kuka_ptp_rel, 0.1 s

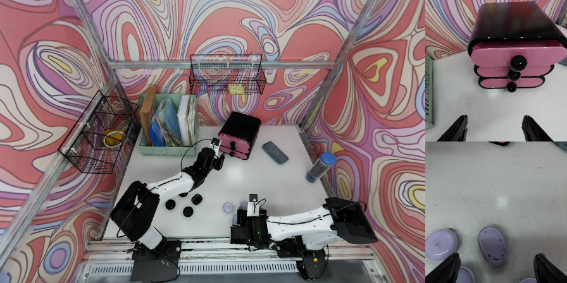R joints 87 84 41 -47 51 88, 142 -99 80, 78 -4 -63, -4 -100 2, 72. L joints -38 91 52 14 -12 -4, 387 39 178, 82 -39 -41, -44 -90 -3, 54. Camera -127 67 881, 64 -1 -77, -1 -100 0

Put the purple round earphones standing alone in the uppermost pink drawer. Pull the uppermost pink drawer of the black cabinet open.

R: PTP_REL {A1 1.54, A2 -0.96, A3 -0.83, A4 -1.41, A5 -0.59, A6 2.16}
R: GRIP(73.6)
L: PTP_REL {A1 -0.52, A2 2.21, A3 0.21, A4 3.57, A5 -0.58, A6 0.16}
L: GRIP(53.5)
